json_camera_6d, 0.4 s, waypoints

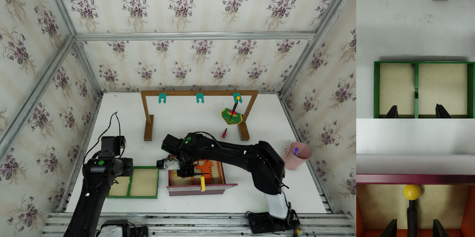R 22 233 853, -9 59 80, -4 -80 59, 38. L -220 197 794, 1 22 98, 100 -1 0, 39. Camera 891, 0 -61 -79
{"right": {"position": [0.022, 0.233, 0.853], "rotation": [-0.996, -0.021, -0.091, -0.037, -0.804, 0.594], "gripper": 0.038}, "left": {"position": [-0.220, 0.197, 0.794], "rotation": [-0.008, -0.976, 0.216, 1.000, -0.009, -0.004], "gripper": 0.039}}

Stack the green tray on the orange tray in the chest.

{"right": {"position": [0.051, 0.195, 0.808], "rotation": [-0.991, -0.122, -0.055, 0.069, -0.813, 0.578], "gripper": 0.038}, "left": {"position": [-0.219, 0.219, 0.811], "rotation": [-0.006, -0.897, 0.442, 1.000, -0.007, 0.001], "gripper": 0.038}}
